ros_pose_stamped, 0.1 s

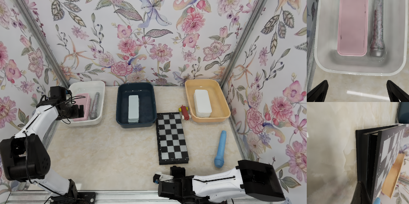R 140 -175 32, 78 6 -62, 62 3 79, 0. L 395 369 151, 47 8 -88, 16 -99 0, 92. Camera -138 -58 888, 64 -1 -77, -1 -100 1
right_pose: {position: {x: 0.1398, y: -0.1750, z: 0.0317}, orientation: {x: 0.618, y: 0.654, z: 0.324, w: 0.293}}
right_gripper: {position: 0.0000}
left_pose: {position: {x: 0.3947, y: 0.3689, z: 0.1514}, orientation: {x: -0.966, y: -0.077, z: -0.247, w: 0.021}}
left_gripper: {position: 0.0923}

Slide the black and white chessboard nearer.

right_pose: {position: {x: 0.1424, y: -0.1754, z: 0.0331}, orientation: {x: 0.621, y: 0.649, z: 0.328, w: 0.293}}
left_pose: {position: {x: 0.3947, y: 0.3689, z: 0.1515}, orientation: {x: -0.966, y: -0.077, z: -0.248, w: 0.021}}
left_gripper: {position: 0.0936}
